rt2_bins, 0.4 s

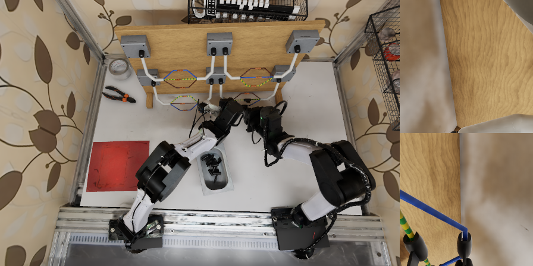R 432 -148 64, 81 32 -50, -53 2 -85, 1. L 464 -89 84, 81 -30 -50, 52 -3 86, 10. Camera 66 55 886, 32 -1 -95, -6 -100 -1

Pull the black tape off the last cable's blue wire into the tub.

0 110 127 135 147 129 160 255 128 128 128 128 128 128 255
